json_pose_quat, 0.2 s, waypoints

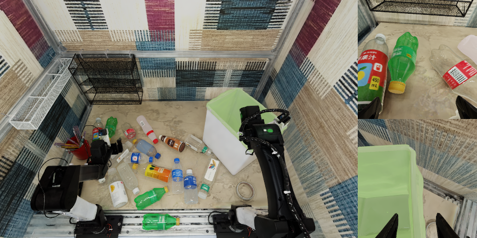R 251 -408 314, 33 -68 -65, -89 -46 3, 49. L 392 321 76, 89 8 -44, 10 -99 2, 93. Camera -107 -49 914, 61 -1 -79, -1 -100 0
{"right": {"position": [0.251, -0.408, 0.314], "rotation": [0.229, 0.779, -0.468, 0.350], "gripper": 0.049}, "left": {"position": [0.392, 0.321, 0.076], "rotation": [0.017, -0.848, -0.049, -0.527], "gripper": 0.093}}

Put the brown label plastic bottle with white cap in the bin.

{"right": {"position": [0.250, -0.406, 0.321], "rotation": [0.228, 0.784, -0.456, 0.353], "gripper": 0.050}}
